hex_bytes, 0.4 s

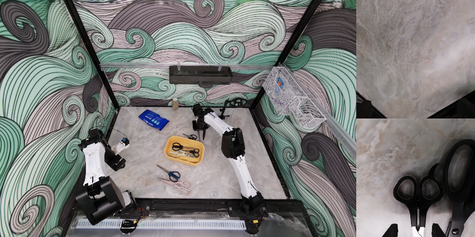R 156 865 624, -1 97 25, 100 0 4, 35. L -322 756 328, 10 99 14, 79 0 -61, 88. Camera 893, 1 77 64, 100 -1 0

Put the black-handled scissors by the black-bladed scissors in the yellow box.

7B880D88B8008008009C5800800800800800800014
